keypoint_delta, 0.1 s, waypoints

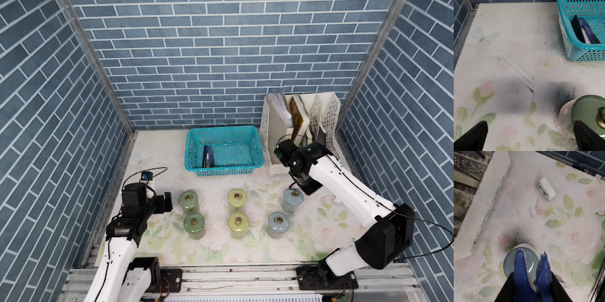R 284 683 397, 43 87 24, 47 1 -88, 31. L -281 734 381, -1 66 75, 100 -1 2, 89. Camera 883, -1 78 63, 100 2 0

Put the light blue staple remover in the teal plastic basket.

R453480510507500483486498532 L500500500504499501495498501
